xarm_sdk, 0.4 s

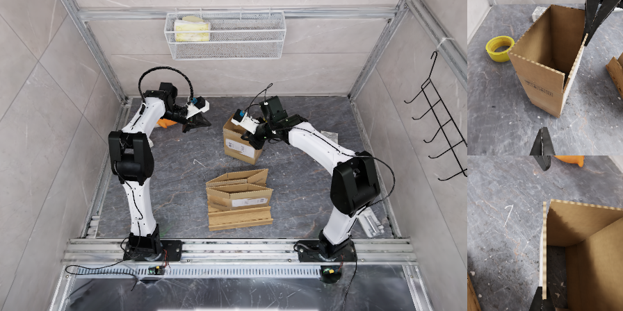R 377 -20 172, 30 61 -73, 91 -40 4, 2. L 438 123 174, 2 -86 -51, -100 -2 -1, 0. Camera -150 13 922, 51 1 -86, 0 -100 -1
right.set_servo_cartesian([376.6, -19.7, 172.5, 176.7, -43.0, 68.5])
right.set_gripper_position(15)
left.set_servo_cartesian([438.1, 122.5, 174.3, -178.7, -59.1, -89.9])
left.set_gripper_position(0)

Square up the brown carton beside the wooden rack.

right.set_servo_cartesian([368.3, -18.5, 177.1, 176.3, -43.8, 69.0])
right.set_gripper_position(0)
left.set_servo_cartesian([436.0, 122.4, 171.4, -181.7, -59.6, -87.3])
